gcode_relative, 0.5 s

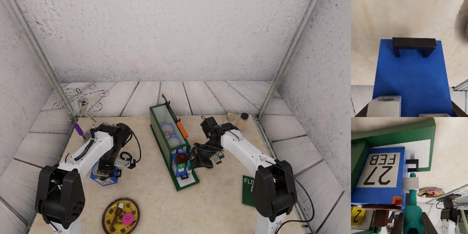R 336 -90 139, -9 57 -82, -99 -16 -1, 23. L 331 283 120, -3 42 -91, -100 -9 0, 71. Camera -75 5 863, 69 -4 -72, -4 -100 2

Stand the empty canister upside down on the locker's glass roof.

T1 G91 G1 X-3.3 Y-1.6 Z-4.3 A-0.3 B0.5 C0.0 S0.0
T2 G91 G1 X1.4 Y42.5 Z-4.9 A-40.9 B-3.1 C6.1 S30.3
